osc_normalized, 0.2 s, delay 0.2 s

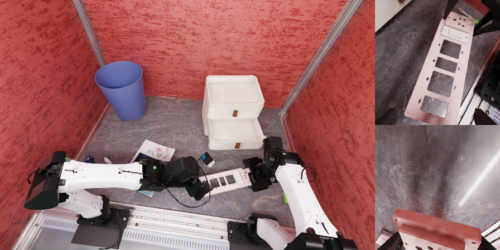R 191 -274 127, 17 20 -96, -92 -31 -23, 70. L 139 -87 175, 30 -67 -68, -80 -57 21, 78. Camera -114 -32 821, 62 4 -78, 10 -99 2

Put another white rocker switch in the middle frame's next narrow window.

[0.000, 0.000, 0.000, 0.000, 0.000, 0.000, -0.21, -0.019, 0.143, -0.024, 0.086, 0.076, 0.077, -0.78]
